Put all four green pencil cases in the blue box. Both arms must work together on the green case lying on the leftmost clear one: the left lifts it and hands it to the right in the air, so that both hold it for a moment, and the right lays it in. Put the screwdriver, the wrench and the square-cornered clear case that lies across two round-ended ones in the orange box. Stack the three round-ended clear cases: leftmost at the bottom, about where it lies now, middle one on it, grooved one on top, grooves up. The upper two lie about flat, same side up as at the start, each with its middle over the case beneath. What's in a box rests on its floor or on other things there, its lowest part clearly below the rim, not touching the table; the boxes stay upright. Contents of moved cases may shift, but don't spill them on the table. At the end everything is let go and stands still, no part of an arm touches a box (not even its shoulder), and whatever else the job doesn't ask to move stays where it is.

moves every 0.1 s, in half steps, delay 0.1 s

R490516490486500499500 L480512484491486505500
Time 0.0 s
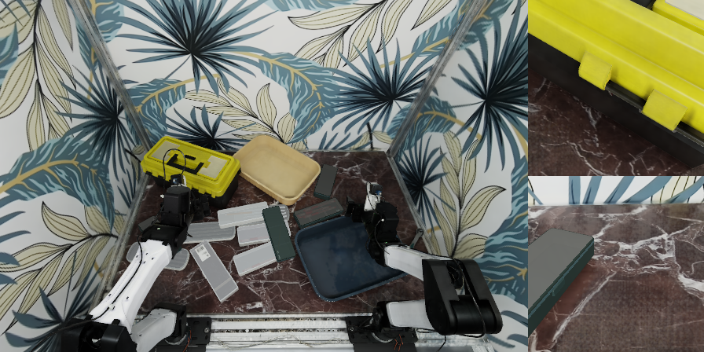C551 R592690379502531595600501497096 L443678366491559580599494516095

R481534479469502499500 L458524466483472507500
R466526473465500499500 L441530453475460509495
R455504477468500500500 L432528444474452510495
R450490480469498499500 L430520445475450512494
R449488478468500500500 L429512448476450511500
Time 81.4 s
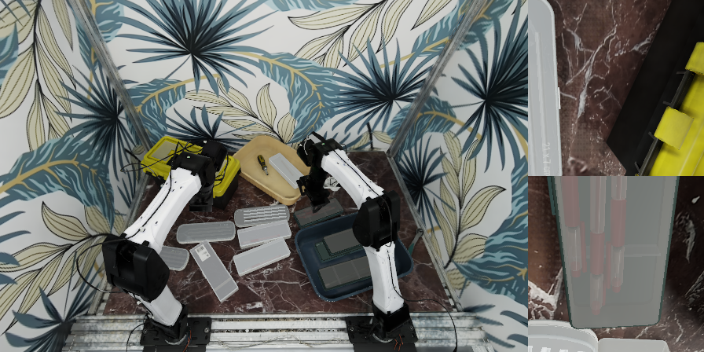C551 R544695374494599491535494407081 L451673366473591531493466594085

L463564450465506478500
L466562452464508481500
L476556458468508484505
L481556462467508486505
L487556464466508489500
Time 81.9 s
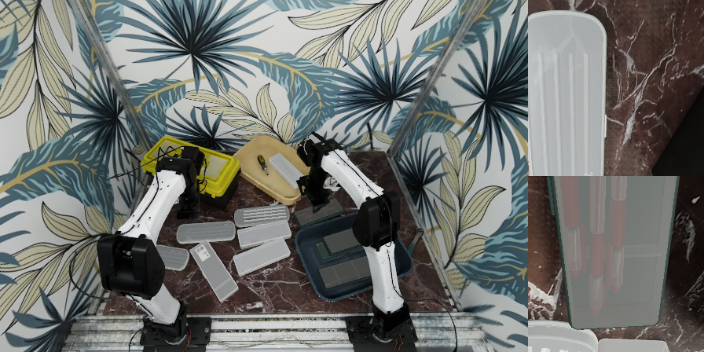C551 R544695374494599491535494407081 L442683363483597516490482598088

L489550465469508490500
L491542464472506491500
L491536464475506491500
L492534465475504493500
L494532464476504495500
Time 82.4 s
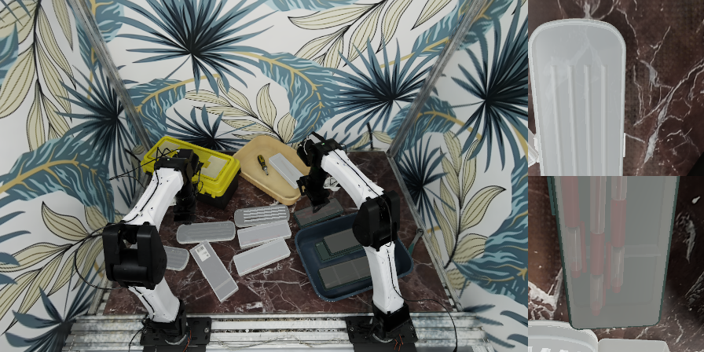C551 R544695374494599491535494407081 L440690363489599506492493599089

L494530464476504495500
L494528464476504495500
L494526464476502495500
L492526465476502495500
L495518466479502496500
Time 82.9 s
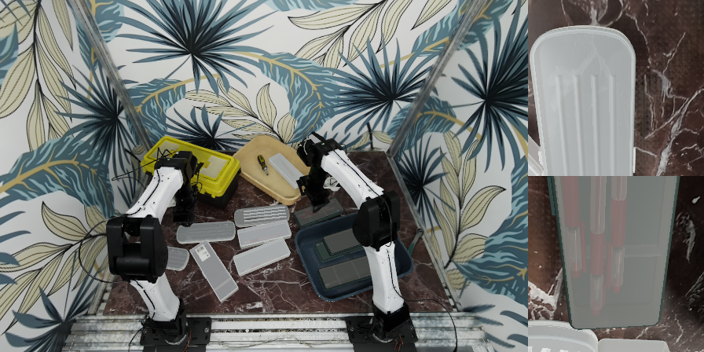C551 R544695374494599491535494407081 L439694362490599501493498600089

L498510467482502496500
L499504466485502497500
L499502466486500496500
L499502466486500496500
L499502466486500496500
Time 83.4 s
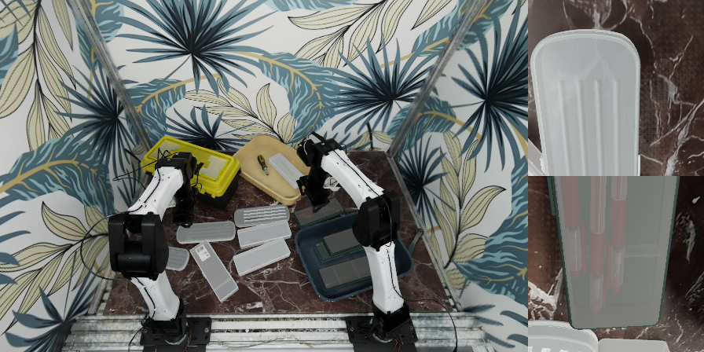C551 R544695374494599491535494407081 L439695362491600499494500600089

L500502468487500498500
L500502472488500500500
L500502479493500499500
L499502487
L501500493
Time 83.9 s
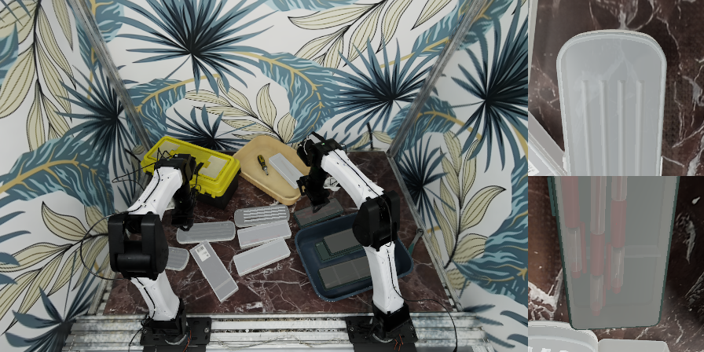C551 R544695374494599491535494407081 L439696359492599494494506600089

hold
L498496501
L499496503
L499496503
L499496503
L499496503
hold
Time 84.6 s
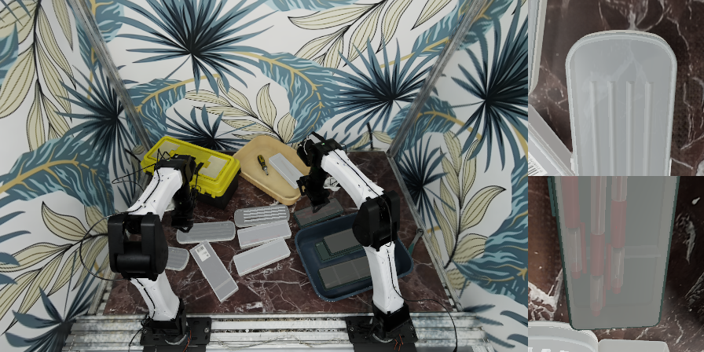C551 R544695374494599491535494407081 L439696358492599493494507600089

hold
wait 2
R517516514504498500500 L491526512505500502500
R534532532508496502500 L482554521512500500500
R550550536508498502500 L479570516509500500500
R557552537508500502500 L481570515507500501500
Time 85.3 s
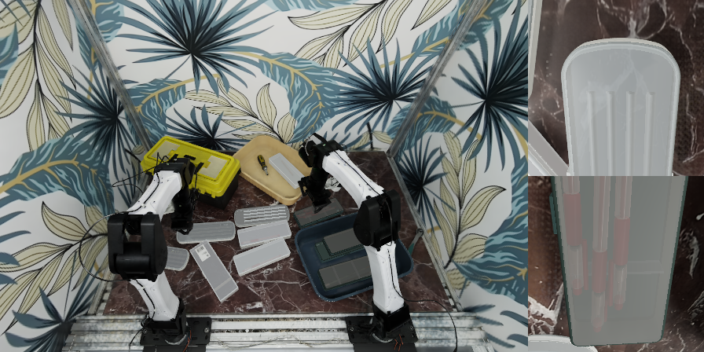C551 R547698376494599491536494407081 L437701357492599493493506600089

R546550529508500502500 L489558518507502501500
R530544525508498502500 L494556515
R515540514508496502500 L496552509501502502500
R508538509506498503500 L497550506
R503534505 L498544505
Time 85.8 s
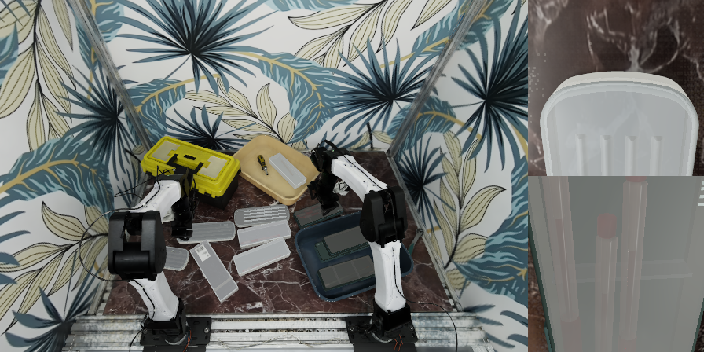C551 R556709379495599491535493406081 L435710357493600496493504600089

R503528505 L499542503
R500524504504500503500 L497538504
R500522500 L497536504
R498518501 L497534504
R499520498 L497534504
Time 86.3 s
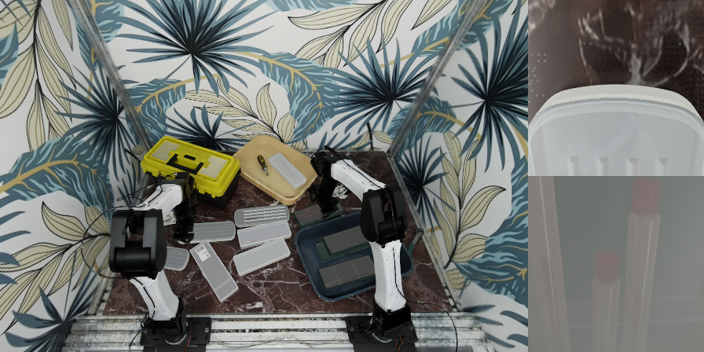C551 R557715379494599492535494407081 L435715357493600497493503600089

R498520501 L498534501494502501500
R498520501 L497536499492502502500
R499522498 L498530497492500502500
R502524495497500499500 L498524497494500501500
R502520495 L496518497
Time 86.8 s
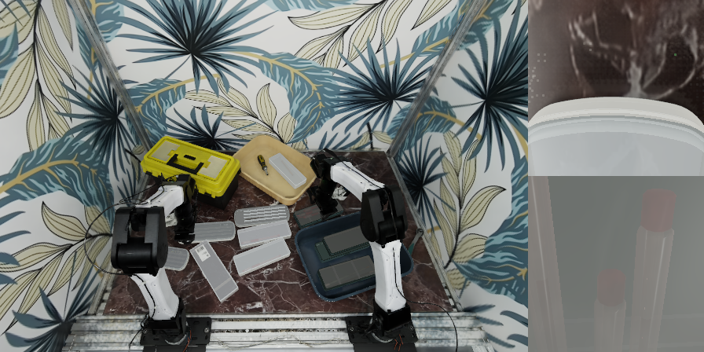C551 R557717379494600492535495407081 L435718357493600495494504600089

R500514496 L496518497
R501510497 L498518497
R499508498 L498518497
R501508497 L499514498
R499508498 L499510498
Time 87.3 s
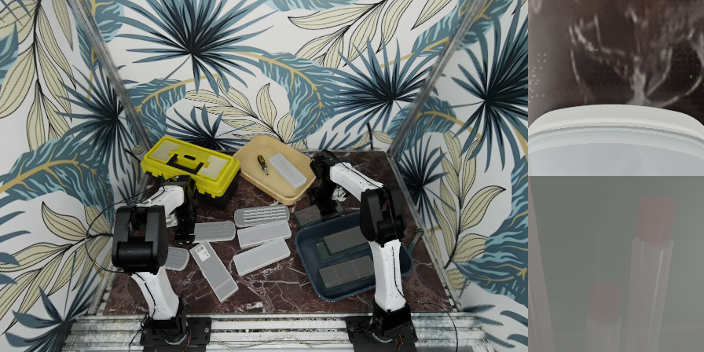C551 R557718379494599491535494407081 L435720357493600494493506600089

R501508497500500500460 L498502501499500503460
R501506497500500500460 L498500501501502502460
R499504498500500500474 L500500500501500502475
R499504498500500500474 L500500500499500503475
R499504498500500500474 L500500500499500503475
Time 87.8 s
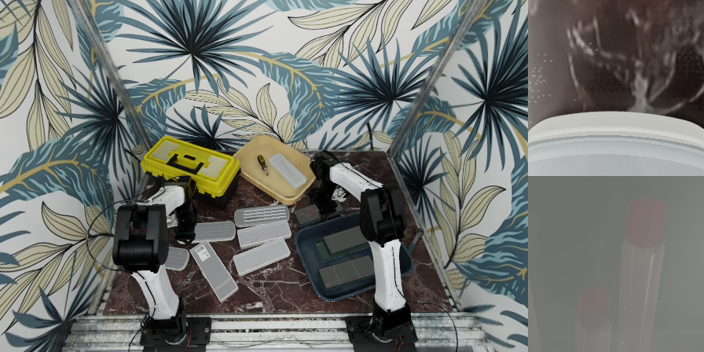C551 R557719378495599491535494407067 L435720357493600493494506600073

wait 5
L496500500
L496500500
hold
hold
hold
hold
R504480486496500500490 L498476488494500501490
R507458475490500499490 L498454476489500501490
R507430475490500499490 L500428475488502500490
R505402476490500499490 L507410480492502493490
R500384488499500503490 L499402487500508488490
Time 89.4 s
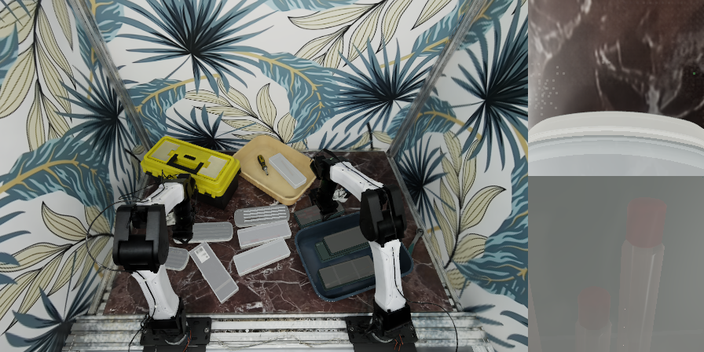C551 R558716376496599488535490407067 L433716355488599488493511599074

R499378487501502506490 L490402487505514484490
R502380478503502510490 L467424477505518484490
R502372478510504513490 L446448473505522484490
R503368473512506514490 L438468468505524484490
R505366468513508515490 L437476466506526485490
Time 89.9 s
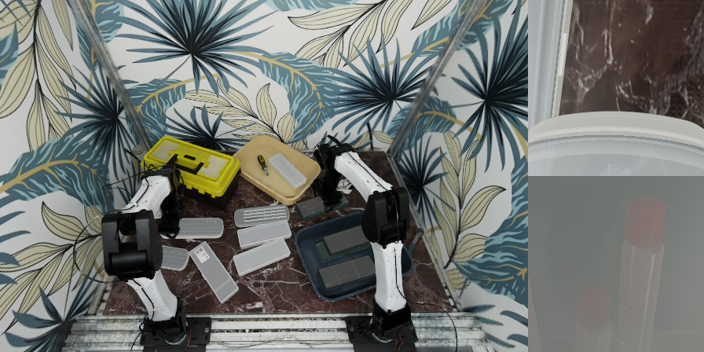C551 R558699376493599489534492406067 L422704353489599489499511599073

R508378452510510513490 L441482464507528487490
R512392436506512510490 L442484466509530488490
R516414422504514507490 L440486472512528489490
R518436410502514503490 L438488475516528491490
R519456407500514500490 L440492479518526495490
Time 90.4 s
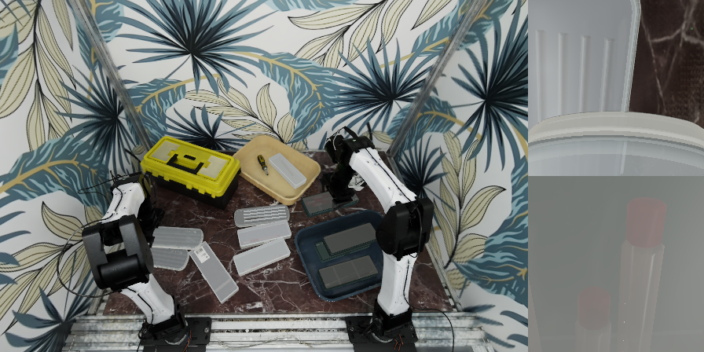C551 R561685368490599494531497405067 L408704345491599487508513599073

R518466410502514499490 L445494483519524496490
R517474412503512498490 L456498491518520499490
R519480416503512496490 L464502497519516501490
R517482417504508495490 L480510505518512499490
R516486418504506495490 L491512508518510499490
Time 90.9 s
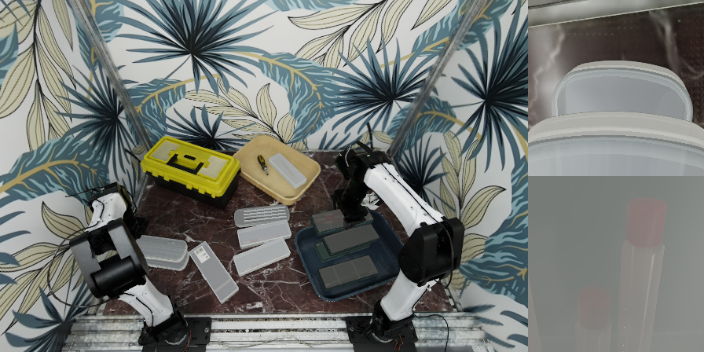C551 R567683347493599489523491403067 L396707338489599489515512598073

R515492416505504497490 L499512514519508496490
R516494418505502497490 L504512516517506497490
R515502425508500498490 L505508518517504497490
R514508430509498500490 L505506518516504496490
R511524441513494502490 L507506517516504496490
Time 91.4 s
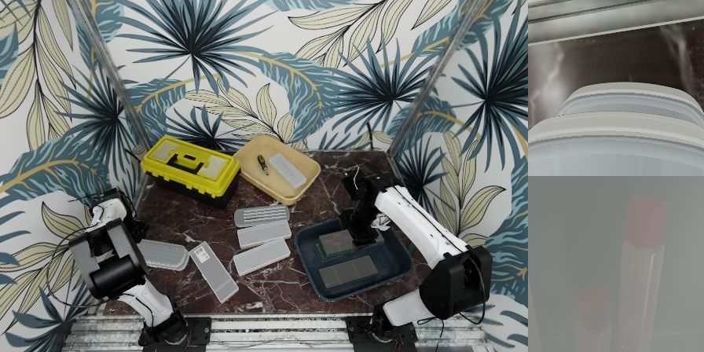C551 R570686331496599488523489403067 L395711337489599490516512598073

R508536452515492506490 L507508517515504494490
R504548470516490507490 L508512514513504495490
R501552486514488508490 L510512513512504493490
R496548497514490508490 L511508512512504493490
R495542503511492508490 L511504512509504492490
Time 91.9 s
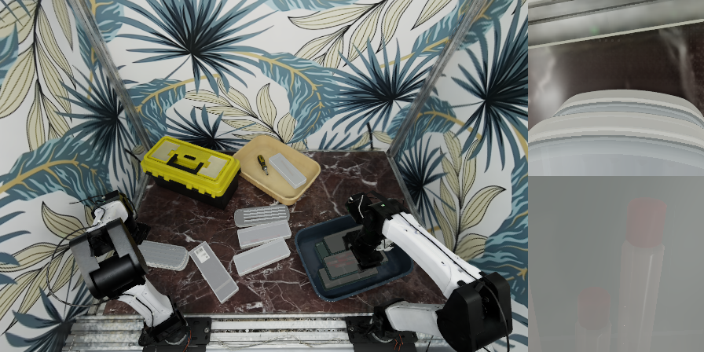C551 R574697320496599490527491404067 L395713337488599491516510598073

R492530507511494508490 L511504512509504492490
R493524508511496508490 L511502512509504492490
R492518507508496507490 L511504512509504492490
R493514504508498507490 L511504512509504492490
R492508507507500505490 L510502510509502492490
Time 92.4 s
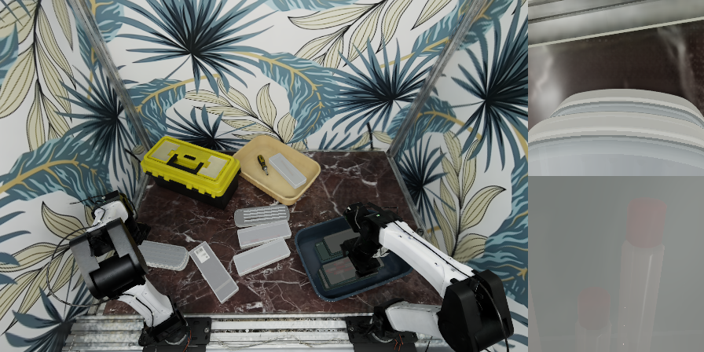C551 R574706319496599491531492405067 L396714337489599492517509598074

R494508506506500506490 L508500509509502495490
R492506507506500506490 L504496507507500496490
R493508504505500504490 L501494506
R494508501 L500494504
R495508498500500504490 L499494503
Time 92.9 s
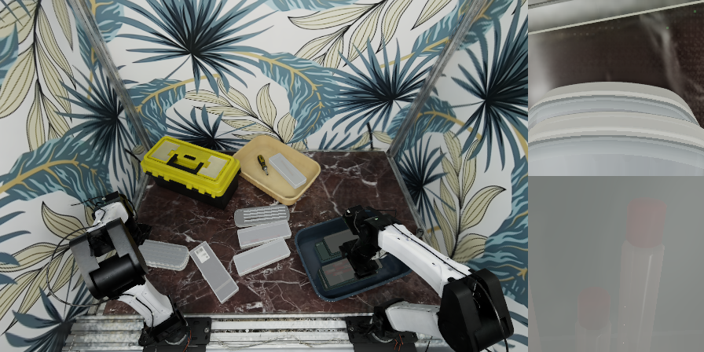C551 R574709319495600492531494405067 L397715338492600495518506598074

R495504498 L498494501
R496498500 L498494501
R494494501 L498494501
R494492501 L498494501
R493492499 L498496501
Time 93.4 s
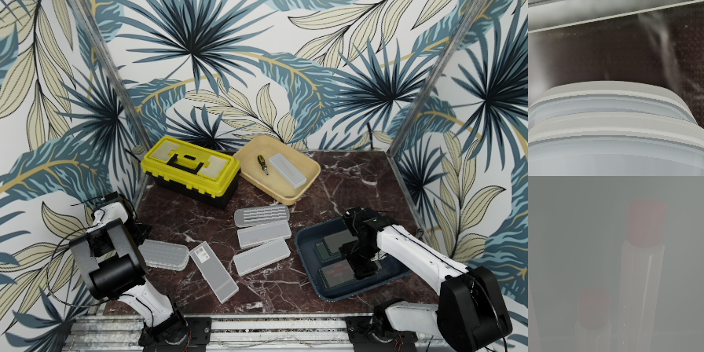C551 R574710319496600491531493405067 L397714339492600496518505598074

R495492498
R496494500
R496494500
R497494499
R498494501
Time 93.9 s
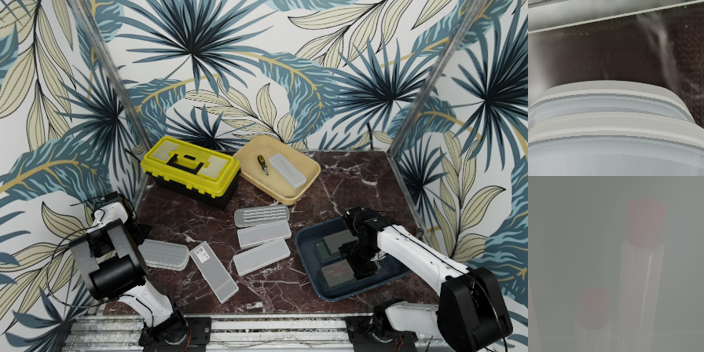C551 R574710319494599492531494405067 L397714339492600496518505598074

R500496500
hold
hold
hold
hold
hold
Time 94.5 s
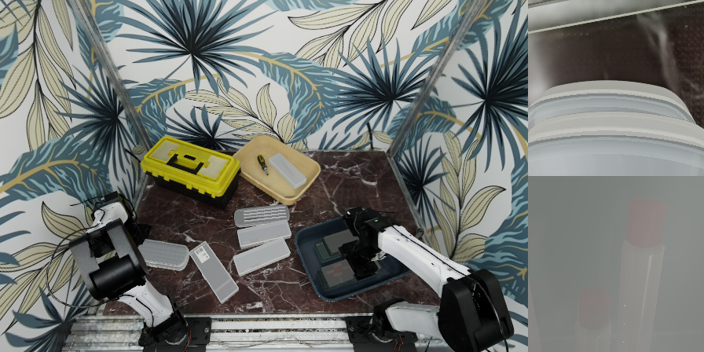C551 R573710319493599492531494405067 L397714339492600496518505598074

hold
R499498503502500499514 L500498500499500503522
R499498503502500499511 L500498500499500503522
R499498503502500499509 L500498500498500501518
hold
hold
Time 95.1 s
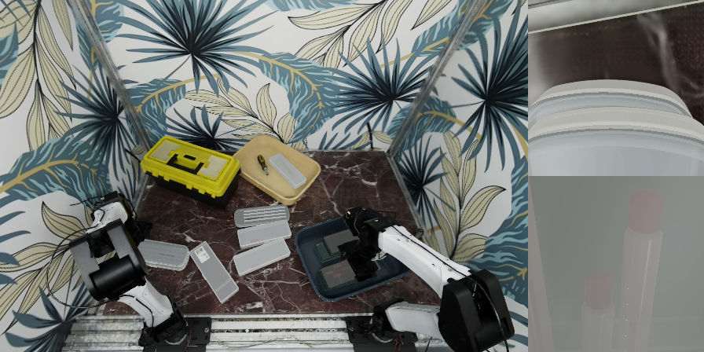C551 R573709319493599492531495405078 L397713339492600496518505598094

hold
R506480490495500496500 L508482489495502498500
R511458478490498494500 L514460481490502494500
R519436485493494492500 L521438484493510495500
R530428492497490490500 L527424492498518497500
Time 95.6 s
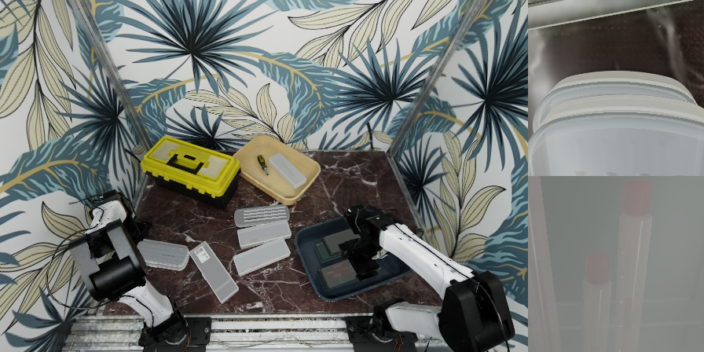C551 R574705319494599491531494405078 L397710338492600494518507598094

R551440506501484486492 L549436493499534498500
R570456518505478481492 L566452495498546497500
R583472522506474478490 L577470494497554495500
R585476525508472477494 L577480491495554496500
R585476528509470479490 L580488487494554494500
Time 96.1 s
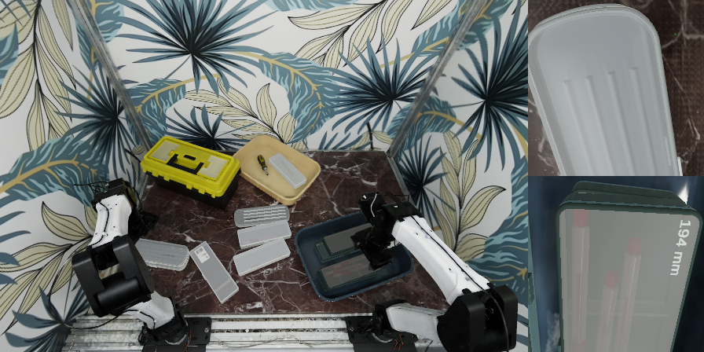C551 R585694324502600497538496408066 L407697339489599500543505590094

R584476531509470479493 L582496483492554493500
R585476533510470481490 L582500482492554493500
R584476535512470480494 L580500483493554495500
R584478540513470481491 L580502483493554495500
R586480546514470481494 L579502485493554495500
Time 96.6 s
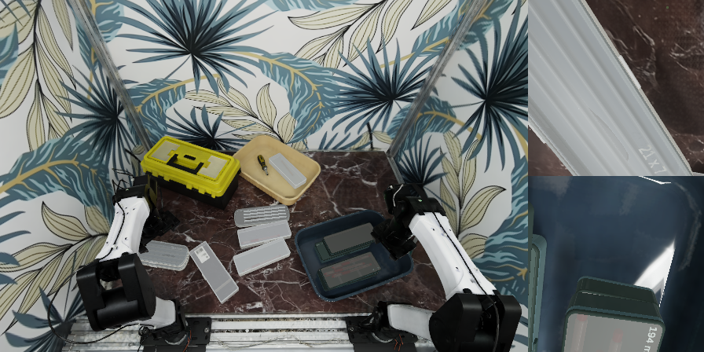C551 R599689328510599503548498412052 L422694338490599501570506571094

R587482552517470481491 L579506485491554496500
R589484556519468480494 L579508485491554496500
R588490558520468479493 L577508486490554499500
R590494562520468478500 L576508487490554499500
R585504558520472478495 L575508490490554499500
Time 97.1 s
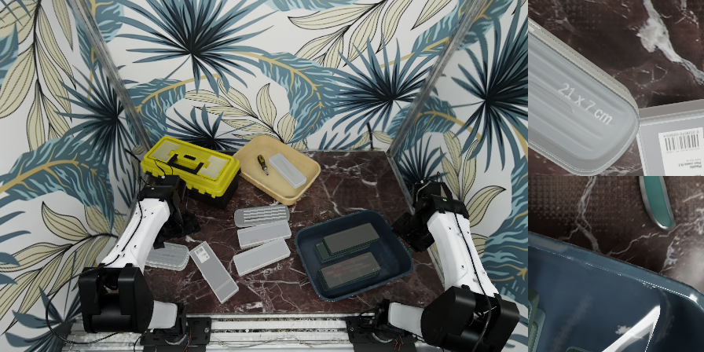C551 R617686335518597515560501420040 L439692337491600502592507538094

R579512554519474480500 L572508494493552499500
R567518545516476484500 L571506499493552499495
R555526536513478486500 L569506505491554500495
R541530532510482490500 L570506511492554502500
R533528530509484492500 L571508513492554502500
